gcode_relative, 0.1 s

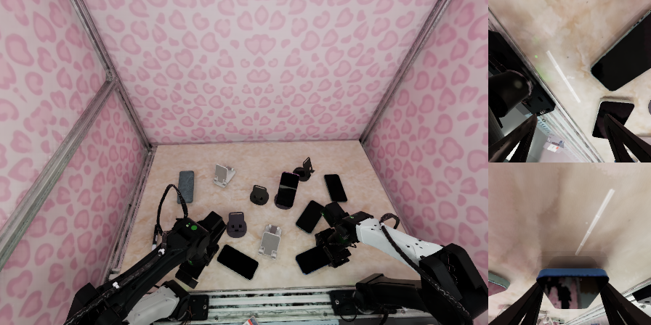R 156 -221 14, -4 13 -99, -94 -35 -1, 72. L 101 231 84, -7 7 -100, 87 -48 -9, 90. Camera -103 89 875, 64 -2 -77, -3 -100 0

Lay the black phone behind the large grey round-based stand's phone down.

T1 G91 G1 X1.3 Y0.2 Z2.2 A-0.2 B-0.3 C0.1 S86.2
T2 G91 G1 X0.0 Y0.0 Z0.0 A0.0 B0.0 C0.0 S90.4
